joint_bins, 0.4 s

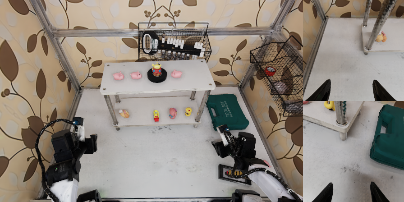R joints -6 60 18 1 -18 -22, 286 -278 75, 75 24 -62, 36 -93 8, 57. L joints 16 40 42 -41 13 10, 246 336 216, 81 0 -59, 0 -100 0, 65. Camera -117 51 882, 64 1 -77, -1 -100 -2

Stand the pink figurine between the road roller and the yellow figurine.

38 141 149 80 72 61 155 128 128 128 128 128 128 177
